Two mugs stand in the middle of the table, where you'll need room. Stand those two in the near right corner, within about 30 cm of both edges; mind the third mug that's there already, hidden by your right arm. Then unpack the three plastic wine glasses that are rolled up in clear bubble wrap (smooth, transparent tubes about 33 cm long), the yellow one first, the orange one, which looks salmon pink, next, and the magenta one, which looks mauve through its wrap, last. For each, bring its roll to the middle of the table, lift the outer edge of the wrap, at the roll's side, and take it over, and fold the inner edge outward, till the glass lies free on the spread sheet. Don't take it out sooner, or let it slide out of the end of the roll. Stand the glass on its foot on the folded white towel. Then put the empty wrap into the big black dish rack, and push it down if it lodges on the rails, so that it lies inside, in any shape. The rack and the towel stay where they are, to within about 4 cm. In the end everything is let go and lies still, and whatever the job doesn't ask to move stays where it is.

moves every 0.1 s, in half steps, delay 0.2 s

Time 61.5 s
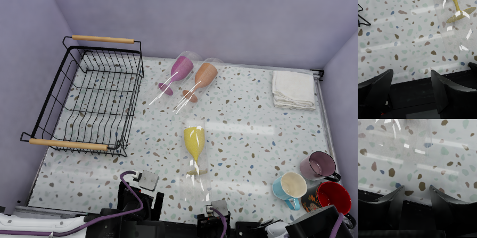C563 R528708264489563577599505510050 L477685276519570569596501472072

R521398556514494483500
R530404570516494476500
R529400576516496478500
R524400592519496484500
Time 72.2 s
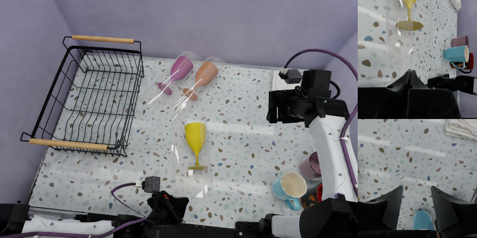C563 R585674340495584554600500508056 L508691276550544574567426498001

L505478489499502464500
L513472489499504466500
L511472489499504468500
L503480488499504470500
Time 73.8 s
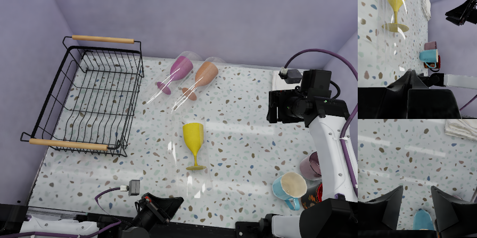C563 R585674340495584554600500508056 L504688276562524575538408498001

L504508496
L502506496
L502504496
L502504496
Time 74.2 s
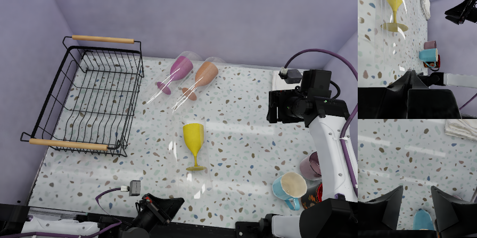C563 R585674340495584554600500508056 L504688275562524575539408497001

L502504498
hold
hold
hold
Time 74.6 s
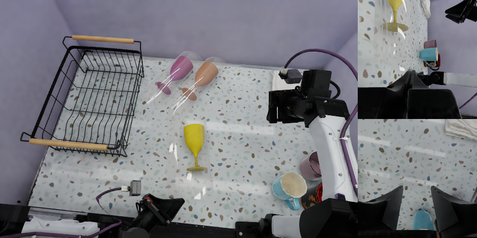C563 R585674340495584554600500508056 L504689275563524574539408497000

hold
hold
L498500502500498500530
L498500500500498500530
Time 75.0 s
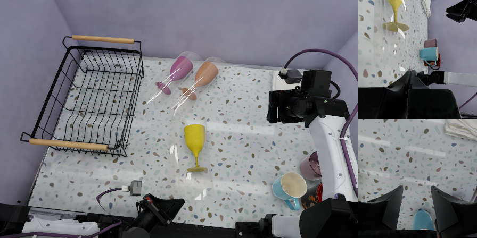C563 R585674340495584554600500508056 L504689275563524574539408497002

L498500500500498500526
hold
hold
hold
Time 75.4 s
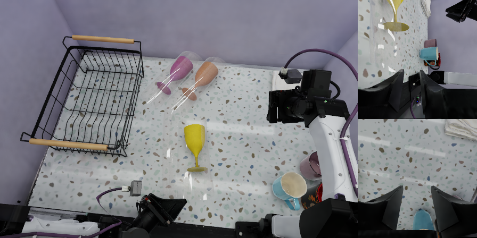C563 R585674340495584554600500508056 L504689275563525573539408497030

hold
L512496501495498514500
L524494498493496529500
L538490495490496541500
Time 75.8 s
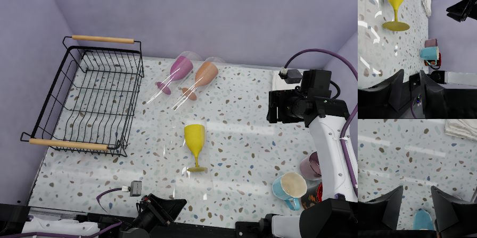C563 R585674340495584554600500508056 L505689274562527573542409498030

L539492492486496549500
L529516491485498560500
L519526490484498566500
L515526491484498566500
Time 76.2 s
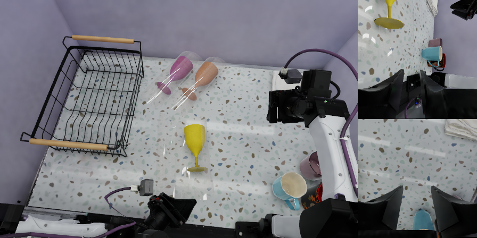C563 R585674340495584554600500508056 L514684273555541573558418503030

L513522491482498566500
L509518491482498564500
L507516493482496564500
L497516516482496564470
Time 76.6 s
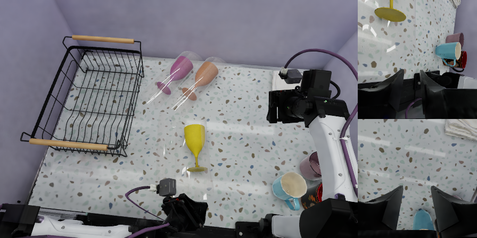C563 R585674340495584554600500508056 L520685271542557570576435507030

L488514539482496564470
L474516569484496562480
L468512585484498562500
L468510565486502549500
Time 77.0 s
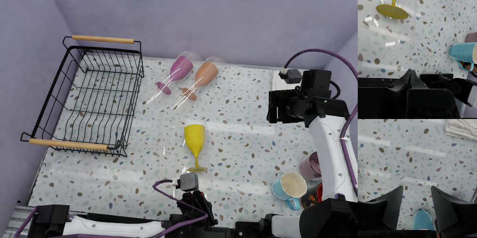C563 R585674340495584554600500508056 L524686277521572566590460516000

L468510565486504545500
L468510567486506543500
L476506566488506539500
L475506579489504535500
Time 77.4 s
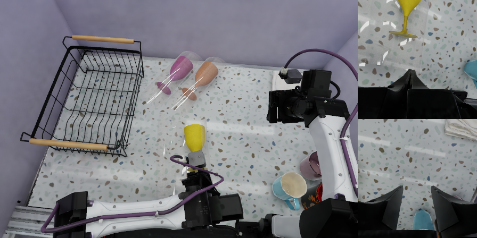C563 R585674340495584554600500508056 L522687287507578563596477518000

L469508581489506533500
L471508583489506529500
L478504562490506523500
L467516555492506519500
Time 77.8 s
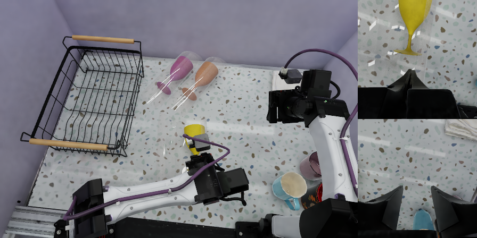C563 R585674340495584554600500508056 L520689300495580560598491520000

L456526550493506515500
L453532553493506513500
L436540544495504509500
L429532533
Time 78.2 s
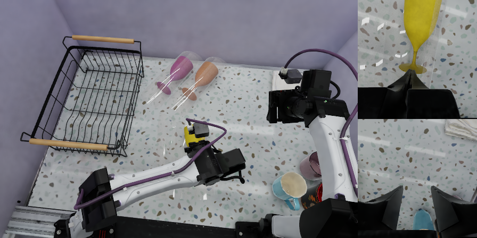C563 R585674340495584554600500508056 L515693308488581557598501519000

L425526515499504494500
L455498510503504488500
L461490514505504484500
L455498514505504486500
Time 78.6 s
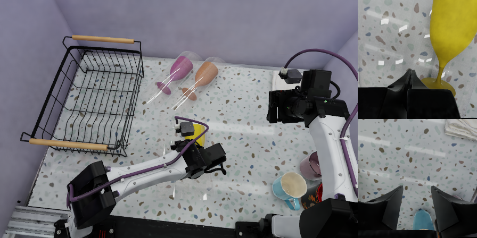C563 R585674340495584554600500508056 L501702310482582555598509519000

L430514508503502490500
L449506509501502492500
L455506512503502490500
L457512512503504488500
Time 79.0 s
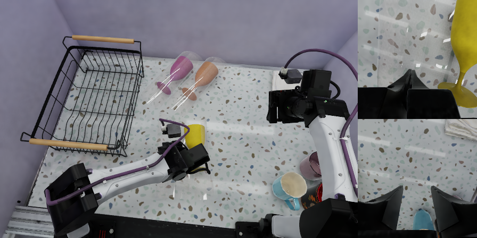C563 R585674340495584554600500508056 L490705310483582555598507519000

L446520507503504490500
L438524508503502492500
L447524511505502489500
L459520510503504490500
